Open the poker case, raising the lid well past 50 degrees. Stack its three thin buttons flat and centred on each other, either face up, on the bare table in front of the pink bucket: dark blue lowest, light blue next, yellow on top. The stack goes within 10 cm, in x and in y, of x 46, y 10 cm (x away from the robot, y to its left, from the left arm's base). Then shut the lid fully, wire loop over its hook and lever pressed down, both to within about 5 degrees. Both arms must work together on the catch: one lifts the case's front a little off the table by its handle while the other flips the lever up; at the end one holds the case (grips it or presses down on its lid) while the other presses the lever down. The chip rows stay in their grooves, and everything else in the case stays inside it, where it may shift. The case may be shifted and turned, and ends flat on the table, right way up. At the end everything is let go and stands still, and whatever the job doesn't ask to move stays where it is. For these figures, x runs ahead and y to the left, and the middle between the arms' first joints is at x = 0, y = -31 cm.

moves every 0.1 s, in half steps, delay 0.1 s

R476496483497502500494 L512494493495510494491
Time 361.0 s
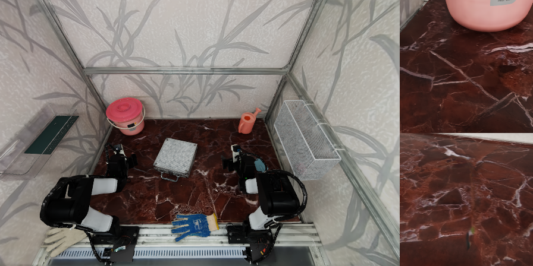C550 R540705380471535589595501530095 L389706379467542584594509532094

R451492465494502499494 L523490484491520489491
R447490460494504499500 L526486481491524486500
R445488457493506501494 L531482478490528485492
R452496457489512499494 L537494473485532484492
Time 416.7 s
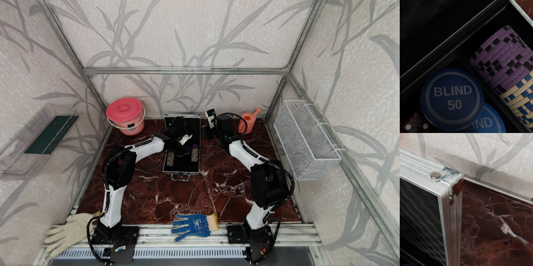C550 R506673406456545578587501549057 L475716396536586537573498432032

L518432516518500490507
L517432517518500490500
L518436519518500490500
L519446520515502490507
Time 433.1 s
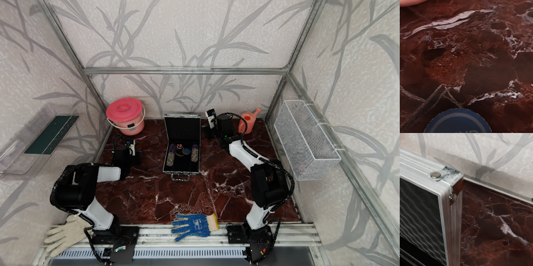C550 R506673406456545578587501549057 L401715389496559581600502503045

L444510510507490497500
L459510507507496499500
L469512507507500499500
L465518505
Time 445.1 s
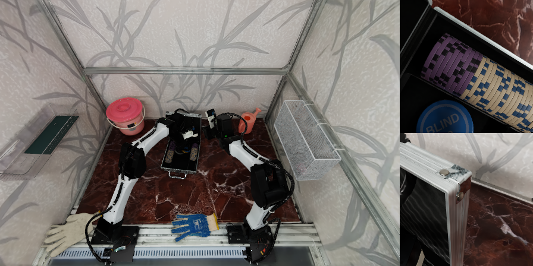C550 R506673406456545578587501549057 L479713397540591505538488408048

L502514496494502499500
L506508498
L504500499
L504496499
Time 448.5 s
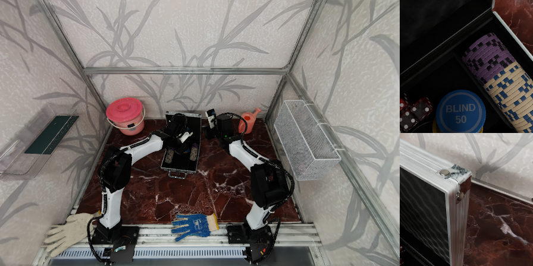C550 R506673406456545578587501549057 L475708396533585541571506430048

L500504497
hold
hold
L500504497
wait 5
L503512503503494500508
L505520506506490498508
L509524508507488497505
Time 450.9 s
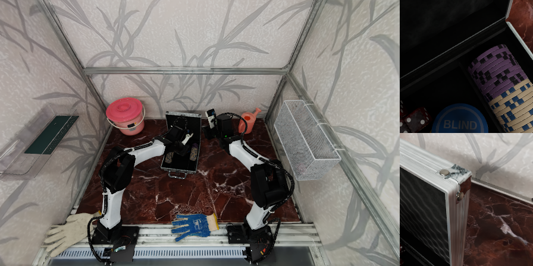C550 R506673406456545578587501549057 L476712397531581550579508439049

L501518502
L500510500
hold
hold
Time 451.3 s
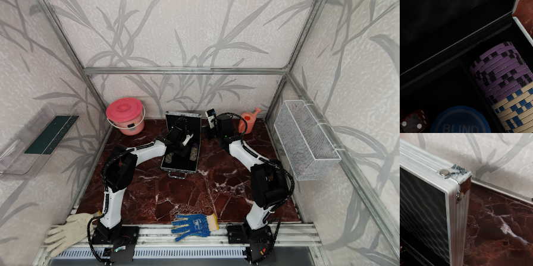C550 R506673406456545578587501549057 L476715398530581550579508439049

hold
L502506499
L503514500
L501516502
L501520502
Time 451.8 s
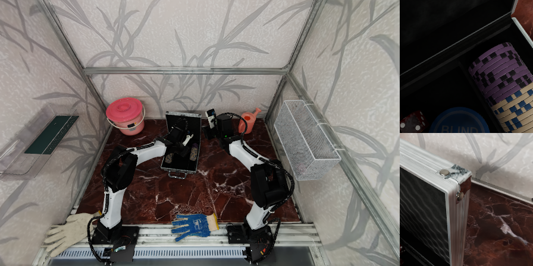C550 R506673406456545578587501549057 L477715398531581550579508439049

L498520501
L500514503
L501512502
L500512503
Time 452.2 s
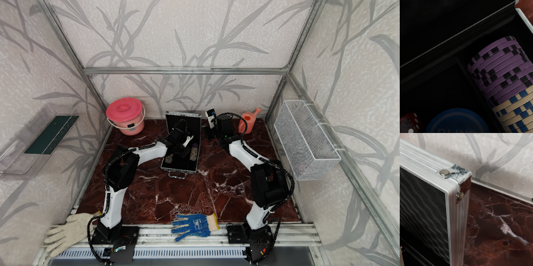C550 R506673406456545578587501549057 L477718398530581550579508439049

L500510503
L500508503
L498506501
hold
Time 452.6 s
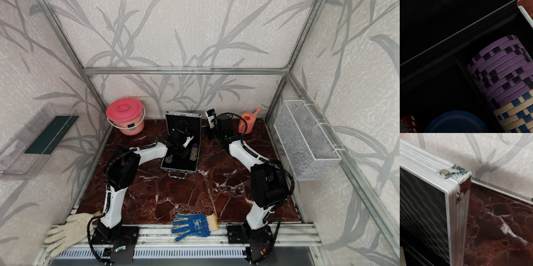C550 R506673406456545578587501549057 L477719398531581550579508439049

hold
hold
L499504498
L499506498
L499506498
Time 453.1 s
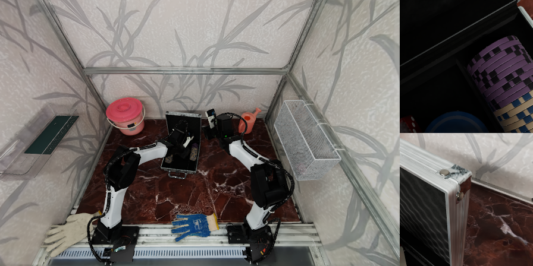C550 R506673406456545578587501549057 L477719398531581550579508439049

L499504498
L499504498
hold
L499504498
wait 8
L499502498498500501495
L499502498498500501495
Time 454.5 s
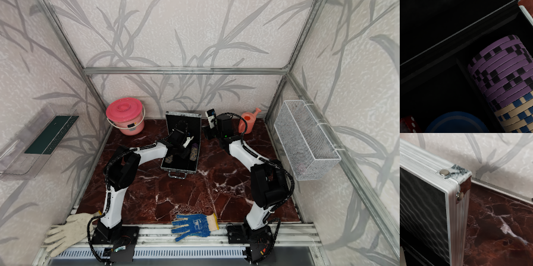C550 R506673406456545578587501549057 L477719398531581550579508439048

L500502497498500501493
L500502497498500501493
L500502497498502501495
L500502497498502501495
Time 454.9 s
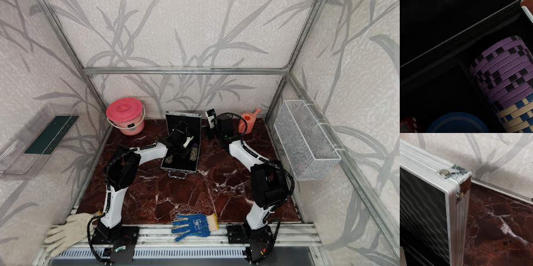C550 R506673406456545578587501549057 L477720398530581551579508439045

L500502497498502501506
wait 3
L500492497
L500486497
L499472496
L498458491
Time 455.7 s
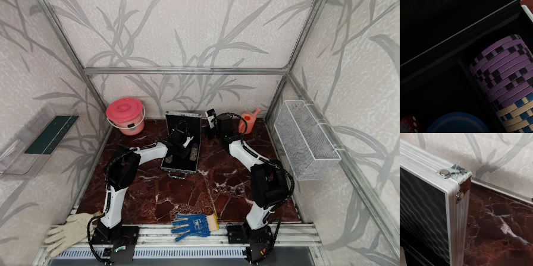C550 R506673406456545578587501549057 L476719398530581550579508439045

L494438487
L492420481
L493422482
L498428491506500495500
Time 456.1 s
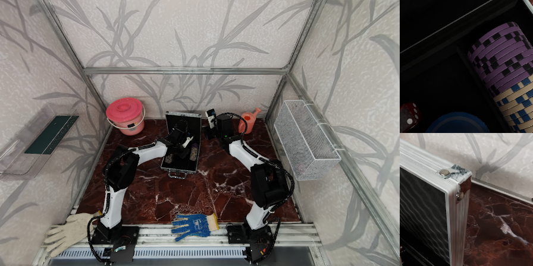C550 R506673406456545578587501549057 L475718396528584547579508439045

L504436502509500492500
L508440509512500493500
L509438511514500491500
L509438511514500491500
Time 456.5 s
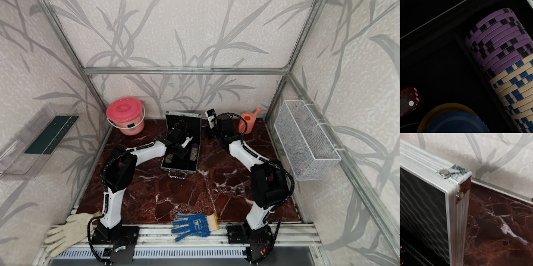C550 R506673406456545578587501549057 L474717394527585545579508439045

L510442512514500491500
L509454511511500491500
L508476509508500494500
L506494508
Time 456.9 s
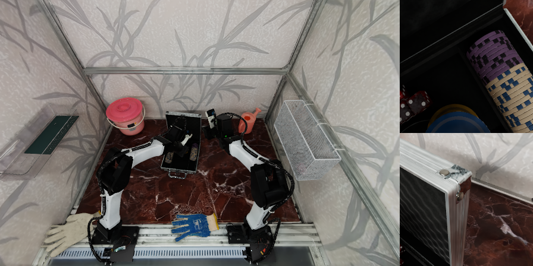C550 R506673406456545578587501549057 L475710394529582549579508439045

L505500506
L503502503
L501504502
L500506500
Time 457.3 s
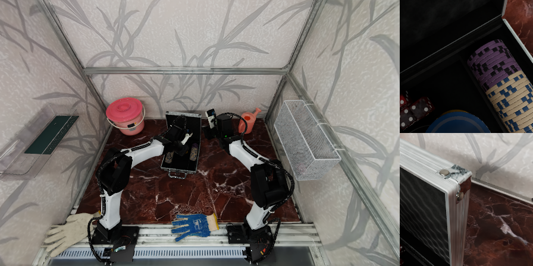C550 R506673406456545578587501549057 L475709395530581550579509439045

L499506498
L499508498
L499508498
L497508497
L497508497
L497508497
L499506498
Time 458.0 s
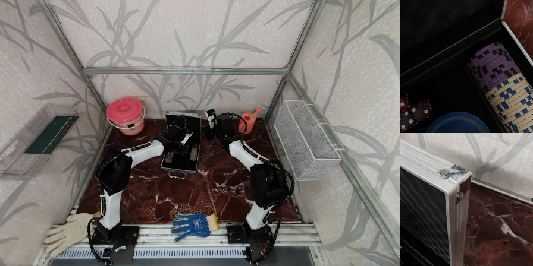C550 R506673406456545578587501549057 L476709396531581550579508439045

L499506498
L499504498
L499504498
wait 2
L469502494504488499500
L440500490509478495500
L427490487512474496500
L420460503522470490500
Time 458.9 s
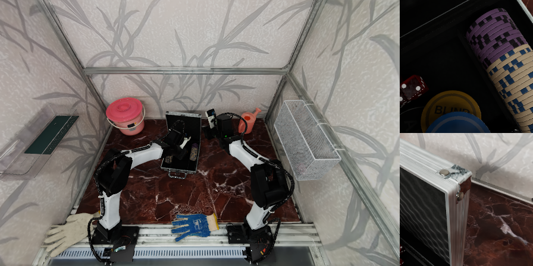C550 R506673406456545578587501549057 L472714391529582549580507441045

L408452510525464490500
L412460512524466491500
L415462513524466491500
L414466511526468491500
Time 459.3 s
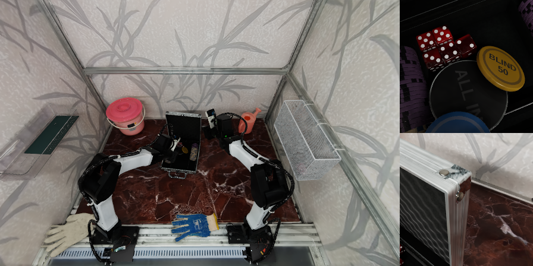C550 R506673406456545578587501549057 L459712388524578558588507453045

L413468507525468493500
L407470509523468494500
L402476510522468495500
L405476510521470494500
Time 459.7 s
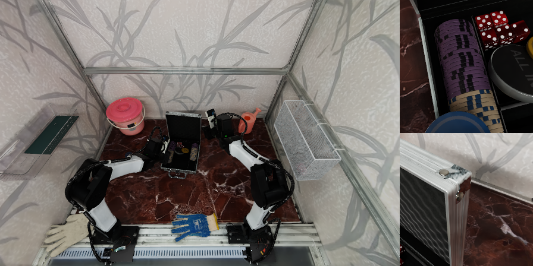C550 R506673406456545578587501549057 L446712386518573566594507466045

L407474509523472494500
L409472509525474493500
L409472509525476493500
L409474509523476494500
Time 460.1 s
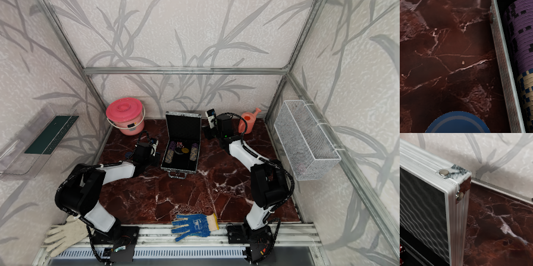C550 R506673406456545578587501549057 L431714384510569572598507479045

L411474511525478493500
L415474510523480494500
L415476507523480494500
L415474507523482494500
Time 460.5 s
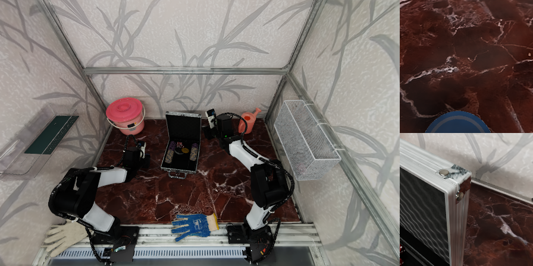C550 R506673406456545578587501549057 L415715383502565576600505493045

L417474506525482495500
L418476507523486497500
L428478510522490498500
L440480512520492499500
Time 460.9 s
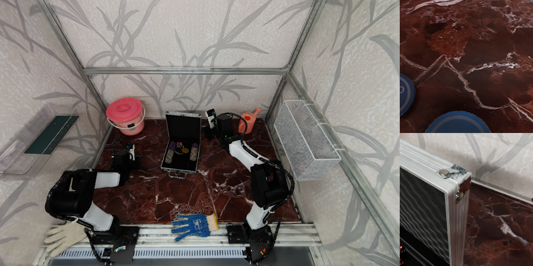C550 R506673406456545578587501549057 L401716381495560579600502505045

L455484511516496500500
L466494509511500501500
L471502508507502502500
L475506507507502502500
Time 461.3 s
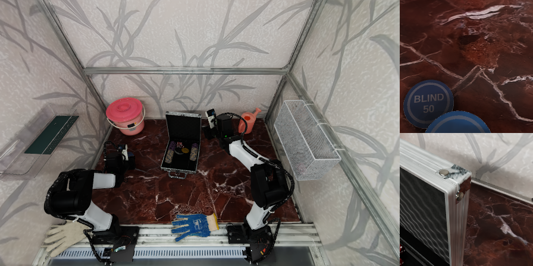C550 R506673406456545578587501549057 L394715381492556583600500510045

L479504506505502503500
L481502505505502503500
L479500506505502503500
L479502506505502503500
